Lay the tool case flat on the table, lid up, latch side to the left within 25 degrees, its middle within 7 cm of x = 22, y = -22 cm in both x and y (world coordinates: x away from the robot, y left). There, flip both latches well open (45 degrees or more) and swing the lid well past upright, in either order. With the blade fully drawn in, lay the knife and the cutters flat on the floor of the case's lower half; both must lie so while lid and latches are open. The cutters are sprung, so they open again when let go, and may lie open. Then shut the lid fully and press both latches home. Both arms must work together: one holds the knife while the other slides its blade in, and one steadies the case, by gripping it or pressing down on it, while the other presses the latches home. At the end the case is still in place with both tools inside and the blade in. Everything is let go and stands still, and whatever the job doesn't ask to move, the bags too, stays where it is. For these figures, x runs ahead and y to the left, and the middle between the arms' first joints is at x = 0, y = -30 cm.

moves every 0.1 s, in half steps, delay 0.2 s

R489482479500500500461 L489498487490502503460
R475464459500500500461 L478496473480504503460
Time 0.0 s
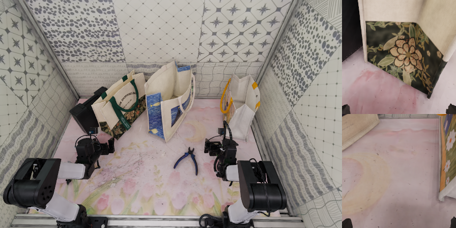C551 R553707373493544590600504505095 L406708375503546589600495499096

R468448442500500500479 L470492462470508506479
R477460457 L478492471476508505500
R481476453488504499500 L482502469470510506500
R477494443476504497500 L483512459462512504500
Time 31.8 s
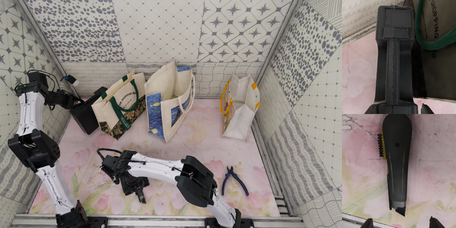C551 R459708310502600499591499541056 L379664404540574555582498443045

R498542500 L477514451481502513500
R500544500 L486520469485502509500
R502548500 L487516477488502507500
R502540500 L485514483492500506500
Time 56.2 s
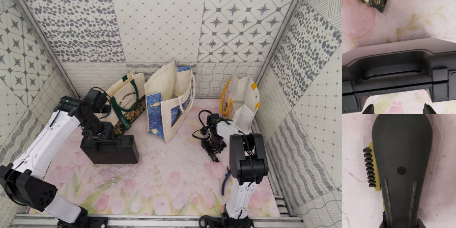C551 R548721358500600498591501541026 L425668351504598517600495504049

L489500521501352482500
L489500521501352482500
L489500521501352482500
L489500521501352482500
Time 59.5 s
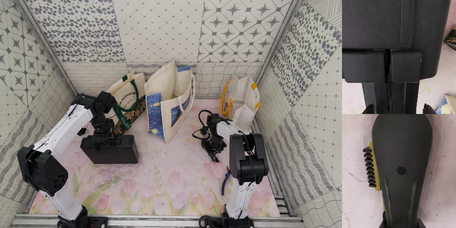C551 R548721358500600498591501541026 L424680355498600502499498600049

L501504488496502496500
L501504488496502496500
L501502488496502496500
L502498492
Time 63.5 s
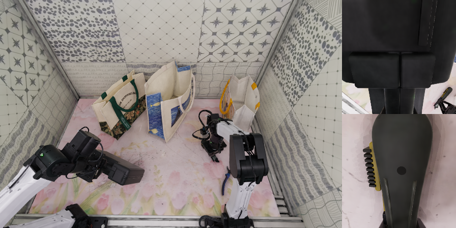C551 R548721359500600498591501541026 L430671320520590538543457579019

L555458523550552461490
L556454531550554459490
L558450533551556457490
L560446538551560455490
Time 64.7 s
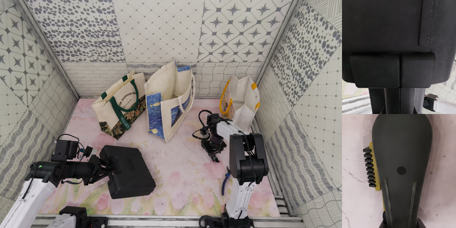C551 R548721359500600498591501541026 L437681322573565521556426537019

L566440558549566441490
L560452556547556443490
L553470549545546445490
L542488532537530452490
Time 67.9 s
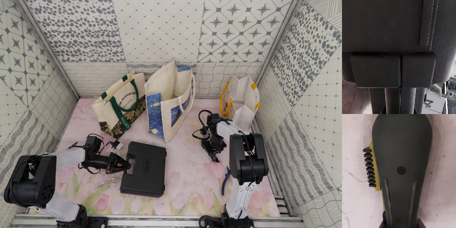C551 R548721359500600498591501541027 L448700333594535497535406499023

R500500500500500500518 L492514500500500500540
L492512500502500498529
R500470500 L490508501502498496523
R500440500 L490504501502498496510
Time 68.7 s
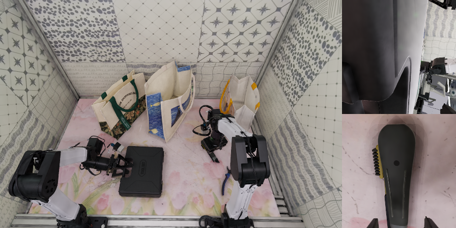C551 R548710362500600503591499541046 L447705332593537495537407498084

R467432456490486501500 L488500503500496494500
R472444468494488500500 L490498505500496494500
R458460461496480502500 L490496505502496494500
R443480451494474504500 L490496505502496494500
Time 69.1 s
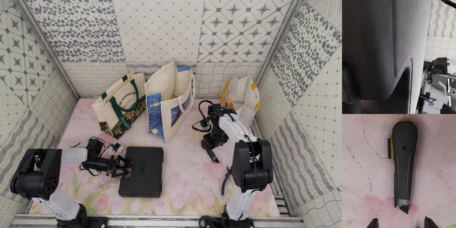C551 R545700359499600502589500545046 L446707332593537495537407498084

R424486440494468504500 L488498505502496494500
R441494448494474504500 L488496505500496494500
R441500448494474506500 L488496505500496494500
R437504446494474506500 L488496503500496494500
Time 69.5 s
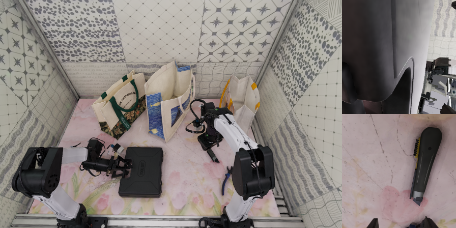C551 R536695353498600504582499557046 L446708332593537495537407497085

R426504440494468508500 L488498503498496494500
R437504452494474508500 L490496503498496494500
R439502454496474508500 L478494503498496494500
R435504452496474506500 L466490504498496494500
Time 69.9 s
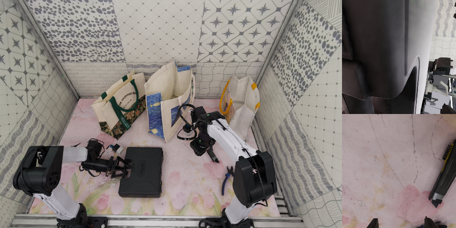C551 R526693347495600504574501568046 L445709332593537495537407497085

R424504444498468506500 L456488507498496494500
R439504456496474506500 L468486502
R441504457498476508500 L470486496
R437504454498476508500 L465486492
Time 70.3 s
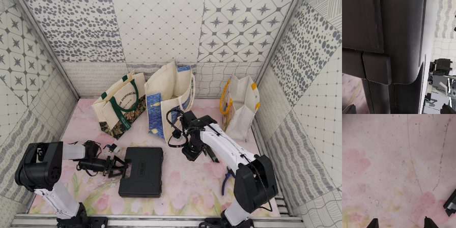C551 R516692340493600504562501578046 L440710334593536497536407497085

R425502446498470508500 L456488497
R437502456498476508500 L464490494
R439502460498478506500 L478478493494500502500
R433500458498476508500 L490466493494500506500
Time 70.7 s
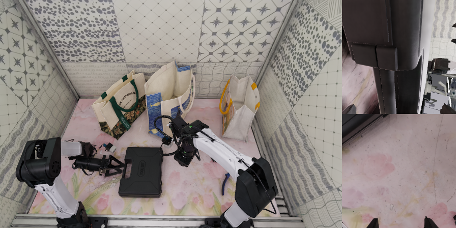C551 R506691334490599504550502586046 L435709334594534498534406496085

R421496453500472508500 L490456501494500508500
R436496462500478508500 L492460502496498506500
R434494468501478510500 L494458504492496506500
R428498464498476508500 L496458502488496507500
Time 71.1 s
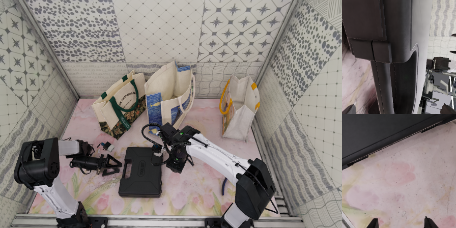C551 R497690327487599504537501593046 L434705335593537498537407494085

R415496457500472508500 L500450504489496509500
R428502464498476506500 L498458504490496507500
R430508466498478506500 L498470498490496505500
R428508466498476504500 L496484494488496503500
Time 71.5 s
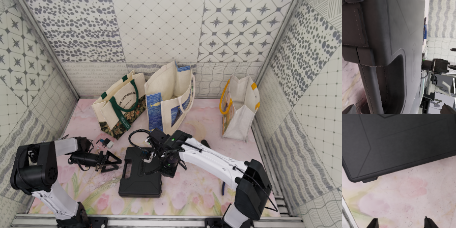C551 R487688321483598504525500597046 L435701336592540498540408493085

R413506461498472506500 L494486494490496503500
R426508466498476506500 L494486496492496502500
R426516474498482504500 L494486496494498502500
R421522479498484502500 L494486498
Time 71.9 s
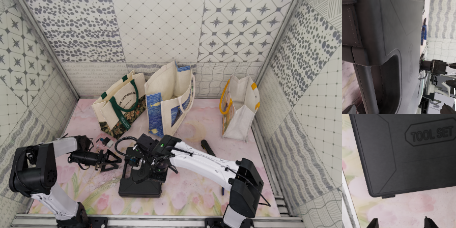C551 R477687316480598503513500599046 L435700336591541497541409497085

R402526478498482502500 L496490500
R421526479498486502500 L498496498
R425530487498492502500
R424534495
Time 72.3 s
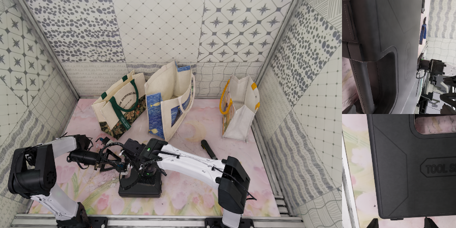C551 R466688314479598502505499600046 L435699335591541496541409498085

R410536495
R424540495
R438538494
R448534495
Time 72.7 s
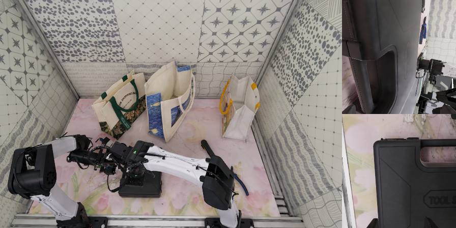C551 R455691314477597501503499600046 L435699335591541496541409498085

R448530497
R456534495
R466536494498500494500
R474534494496500492500
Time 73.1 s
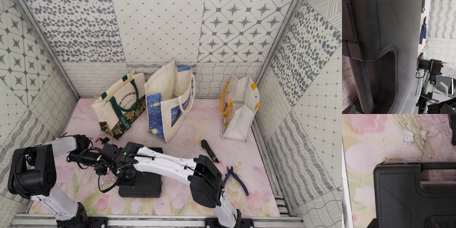C551 R447693314476597502503499600046 L435699335591541496541409498085

R476532493498500494500
R477532491498500494500
R479532489498500494500
R477532491498500494500
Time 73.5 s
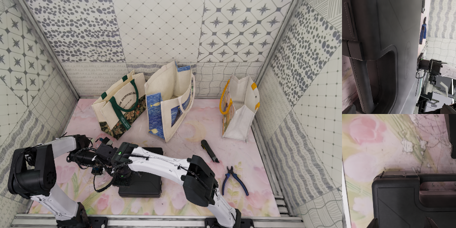C551 R444694315476597502503499600046 L435699335591541496541409498085

R482532493498500494500
R490532493498500494500
R493530490498500492500
R495528490498500494500
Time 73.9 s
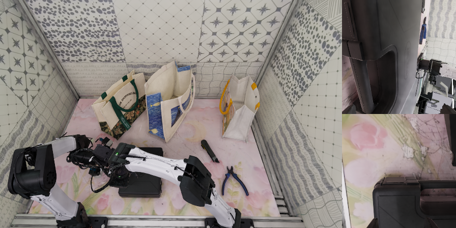C551 R441694315476597502503499600046 L435699335591541496541409498085

R493528490498500494500
R496530492498500494500
R496526494498500494500
R496518496
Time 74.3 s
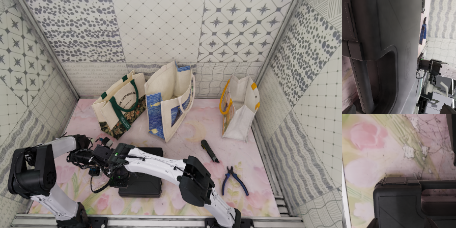C551 R441696314477597501503500600046 L434699335591541496541409498085

R496506500
R498496500
R498492500
R498494500
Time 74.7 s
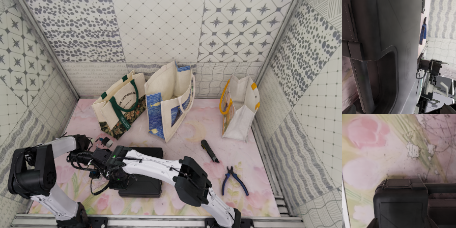C551 R441699313479598500503500600046 L434699335591541496541409498085

R498496500
hold
hold
hold
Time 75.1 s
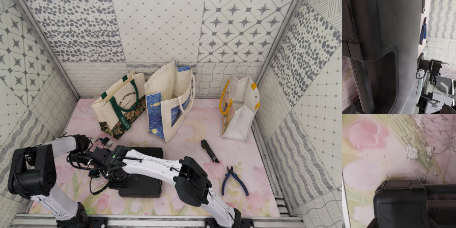C551 R440698314478598500503500600046 L434699335591541496541409498085

R504506498500500500540 L500500500500500500460
R504512498500498500540 L500500500500500500460
R506514496500498500531 L500500500500500500478
R506518496498498500511
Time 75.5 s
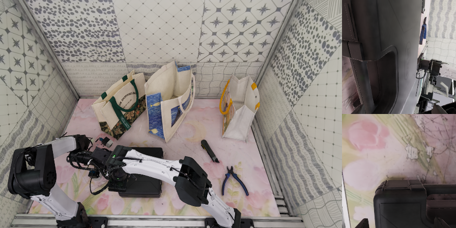C551 R440698314478598500503500600085 L434699335591541496541409498046

R506516496500498502506
R504510498
R502510498
R500504498500498506500
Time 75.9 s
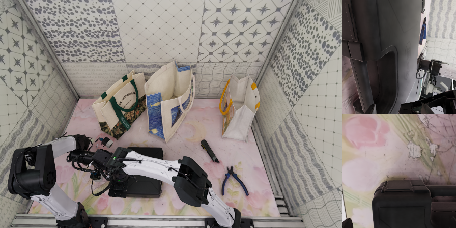C551 R442703313481598500503501600094 L434699335591541496541409498046

R498500498500498506500
R500502498
R500500498500498506500
R502502498
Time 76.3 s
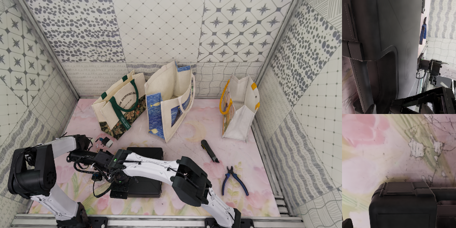C551 R441705313480598500503501600094 L434699335591541496541409498046

R502504498
R500502498
R500502498
R502504498
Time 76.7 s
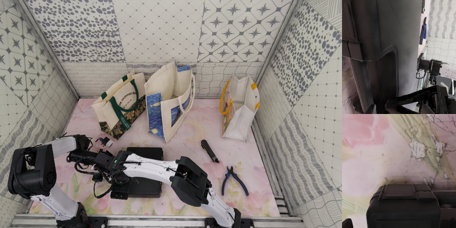C551 R441707313480598500503501600094 L434699335591541496541409498046

R500504498
hold
R500502498
R502506500
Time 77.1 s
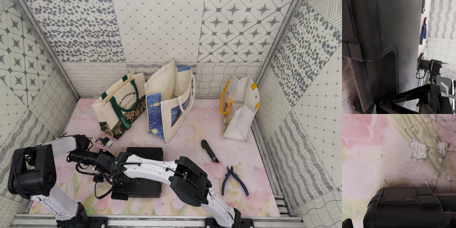C551 R441709313480598500503501600094 L434699335591541496541409498046

R502510498
R502510498
R502510498
R502514498
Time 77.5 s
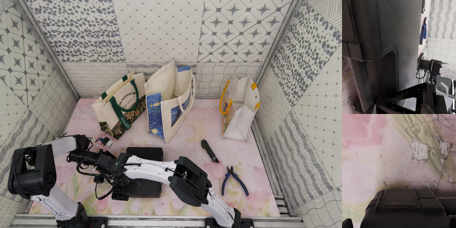C551 R441711313479598500503500600094 L434699335591541496541409498046

R504512498
R500500500500500500500
hold
hold
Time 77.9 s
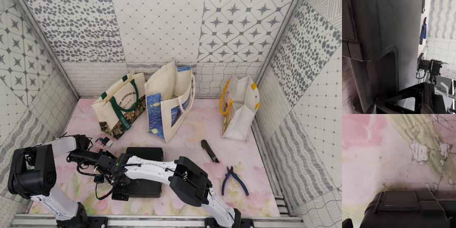C551 R441711313478598500503500600094 L434699335591541496541409498045

hold
R500498500500500500460
R500494500500500500460
R500496500500500500460 L498500500500498500500
R500496498500500500460 L496500498498496498500
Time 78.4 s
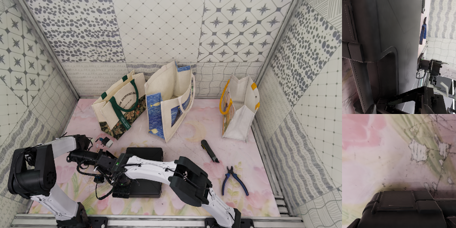C551 R441711313479598501503500600075 L434699335591541496541409498045

R500484498499500510460
R502472498499500518460
R506462498500500526490
R508452498498500532490
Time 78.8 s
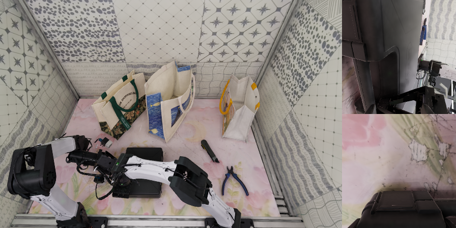C551 R441711313477597501503499600075 L434699335591541497541409499045

R506444498498500534490
R504442500496500536490
R504440502496500538490
R506442502496500538490
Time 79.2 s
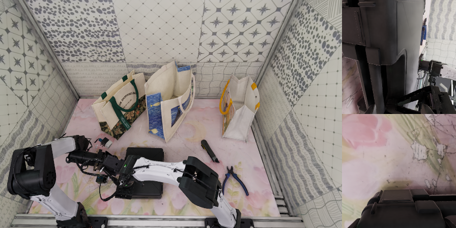C551 R443707312466594502502499600075 L434699335591541497541409499045

R504454502498500528490
R500468502497500520490
R498478502497500512490 L520506501
R498480502497500512490 L536514500
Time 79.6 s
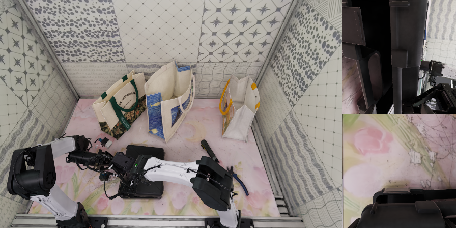C551 R444702312455589502502499600075 L434699335591541497541409499045

R498480502497500512490 L532514502
R498478502497500512490 L535514508
R498482502497500510490 L531514514
R496486502496500506490 L533514512
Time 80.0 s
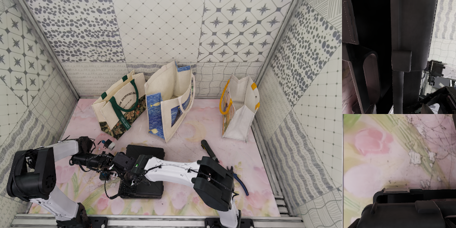C551 R444701312453588502502499600075 L438701334591541497541409500045

R496490500 L525508511
R496494500 L521504515
R496496500 L519500513
R496496498 L523498509
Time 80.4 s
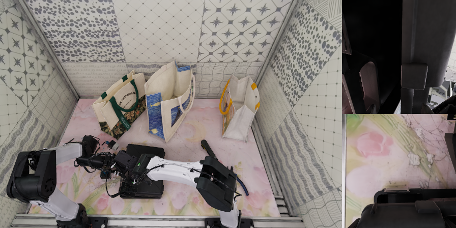C551 R444700312452588501503500600075 L442703334591541498541409501045

R496496498 L520498507
R496496498 L517494509
R496496498 L513488509
R496496498 L510486507
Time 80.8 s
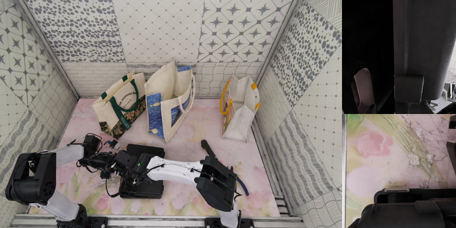C551 R444700312452588501503500600075 L444702334591541498541409501045

R496496498 L508490506
R496496500 L506494506
R496496500 L506496506
R496496500 L506498506
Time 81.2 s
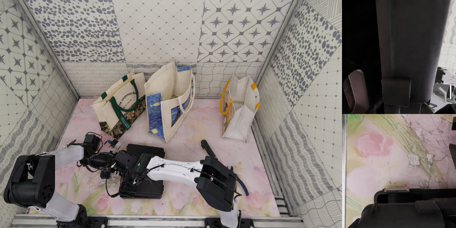C551 R444700312452588501503500600075 L445701335591541499541409501045

R496498498 L506498506
L504498506
L502498506
L500498504
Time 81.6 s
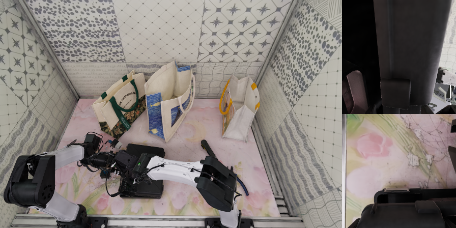C551 R444700313451587501503501600075 L446701335591541498541409501045

L500498504
hold
hold
hold
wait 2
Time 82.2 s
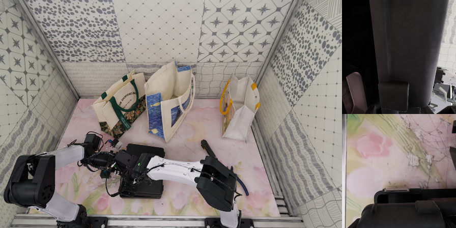C551 R444700313451587501503501600075 L446701335591541499541409500045

hold
hold
hold
R500500502500500500521
R500500502500500500521
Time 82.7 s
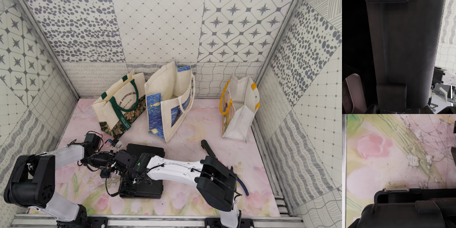C551 R444699313451587501503501600076 L446701335591541499541409500045

R500500500500500500519
R508510506504502496500
R516516507506504492500
R516516507506504492500
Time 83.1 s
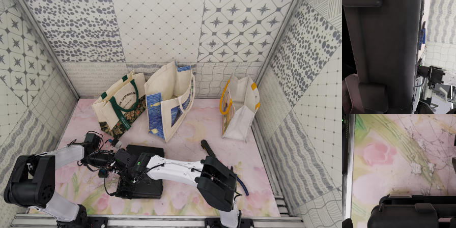C551 R442697312447585498501503600094 L446701335591541499541409500045

R532492506504504492500
R548466505504504492500
R562440500502502492500
R556440499
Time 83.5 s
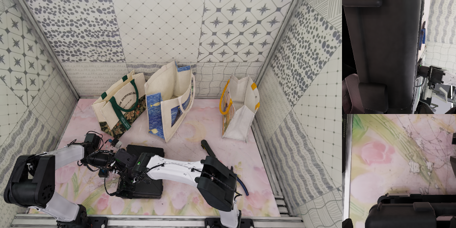C551 R443697312449586499502502600094 L446701335591541499541409500045

R566448500
R576458499
R588460499502498494500
R578472495500498494500
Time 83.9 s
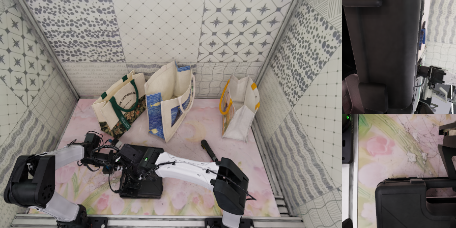C551 R451687312449586501504501600094 L446701335591541499541409500045

R578474491500496494500
R581480489498494492500
R593478488496494492500
R577482487496494494500
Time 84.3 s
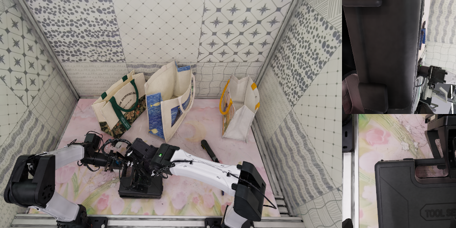C551 R462680313449586503506500600094 L446701335591541499541409500045

R577478485496492494500
R579480483496492494500
R591480484496492492500
R577484481496494492500
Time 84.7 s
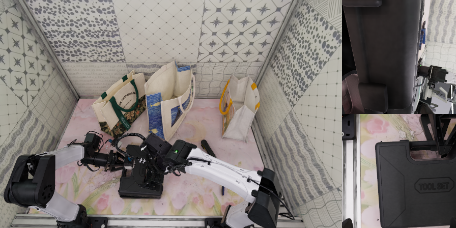C551 R473674314448585504506499600094 L446701335591541499541409500045

R577484481492498493500 L508486496500498506500
R579486483488502493500 L514472493501498510500
R589480489486506493500 L519458491501498516500
R580480491480518495500 L524446495501496520500
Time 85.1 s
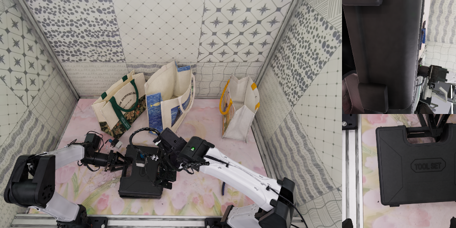C551 R486668315449586505510500600094 L447699334591542498542409499045

R564484490476528495500 L528442496498494526500
R542490493472536496500 L532442498496494530500
R530492498468542498500 L534444500496492532500
R524492503468546498500 L536450502496490534500
